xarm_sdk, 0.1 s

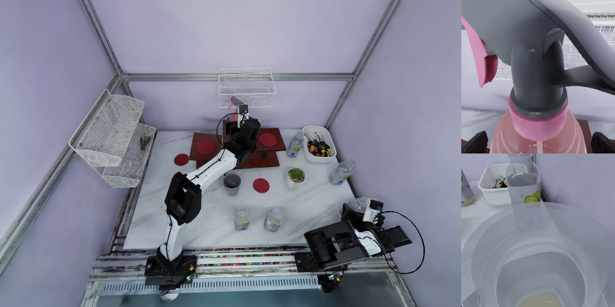R 181 -483 103, 91 -21 -36, -24 -97 -2, 91. L 518 15 313, 98 12 -17, 12 -99 -2, 91. Camera -117 74 883, 62 -2 -79, -3 -100 1
right.set_servo_cartesian([181.4, -483.2, 103.0, -177.4, -69.2, -16.0])
right.set_gripper_position(847)
left.set_servo_cartesian([518.1, 15.3, 313.1, -172.3, -80.4, -0.7])
left.set_gripper_position(843)

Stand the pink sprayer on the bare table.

right.set_servo_cartesian([181.4, -483.2, 103.4, -178.0, -69.3, -15.5])
right.set_gripper_position(850)
left.set_servo_cartesian([518.3, 15.1, 313.0, -171.5, -80.3, -1.6])
left.set_gripper_position(847)
